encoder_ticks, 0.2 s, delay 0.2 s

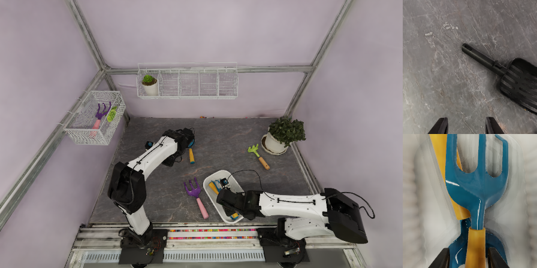R joints 70 76 38 -34 19 41, 140 -79 47, 39 17 -90, 43 -90 1, 37. L joints -29 100 85 -76 -36 -107, 324 239 154, 26 52 -81, 96 -26 14, 37. Camera -112 50 868, 64 0 -77, -1 -100 0
2840,2908,2485,1659,2263,2509,37,1718,3191,3011,1188,1637,829,37

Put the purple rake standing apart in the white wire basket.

2852,2841,2599,1473,2270,2521,38,1574,3115,2893,1216,1638,806,37
